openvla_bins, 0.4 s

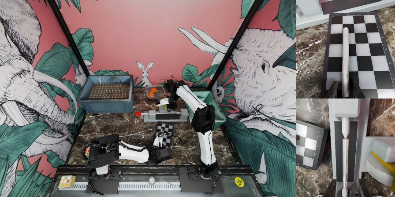R 155 77 908, -13 65 75, -2 -76 65, 32. L 68 305 817, 20 -11 97, 96 24 -17, 25. Camera 879, 0 -64 -77

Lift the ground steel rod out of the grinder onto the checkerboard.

129 128 128 129 128 128 89 128 114 112 128 127 130 119
